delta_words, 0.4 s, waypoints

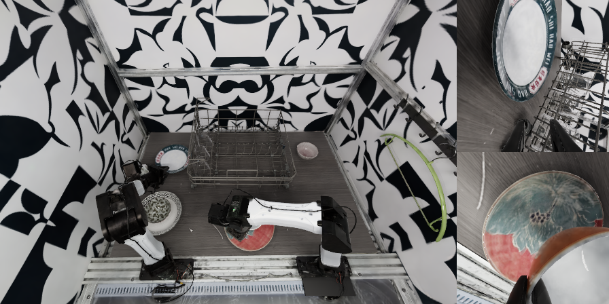R 54 775 247, 13 97 19, 57 -23 79, 4. L -307 800 524, 41 53 74, 19 -85 50, 24. Camera 885, 0 78 63, 100 0 0

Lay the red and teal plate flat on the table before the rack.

R tipaway 0 close 4 L left 32 down 36 near 2 tipaway 2 ccw 11 tipleft 3 open 1
